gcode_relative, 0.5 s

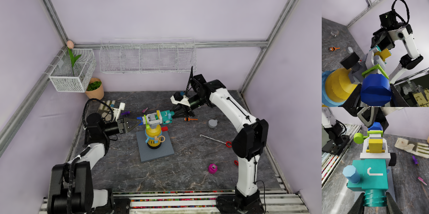R 348 -4 265, -19 84 -51, 97 23 2, 33. L 306 161 263, 28 -96 0, -54 -16 82, 38. Camera -110 67 878, 63 -2 -77, -2 -100 0

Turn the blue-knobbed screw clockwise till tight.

T1 G91 G1 X0.0 Y0.0 Z0.0 A0.0 B0.0 C0.0 S0.0
T2 G91 G1 X0.2 Y-0.4 Z-0.1 A7.8 B-26.8 C-2.3 S0.0
